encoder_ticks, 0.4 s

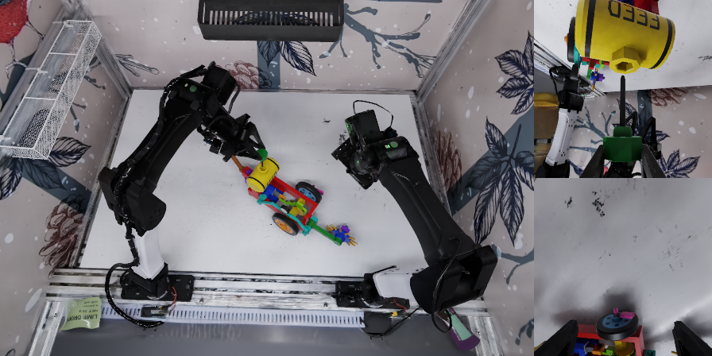R joints 19 80 76 -63 11 62, 310 -232 195, 43 -4 -90, -65 -70 -29, 79. L joints -26 113 119 -83 45 -108, 310 21 250, -15 -70 -70, 98 -22 0, 29. Camera -100 -22 908, 45 3 -89, 4 -100 -1
2264,2955,2911,1333,2169,2752,79,1755,3332,3406,1099,2562,817,29

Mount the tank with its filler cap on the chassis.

2264,2955,2911,1333,2169,2752,80,1752,3313,3310,1183,2559,813,0
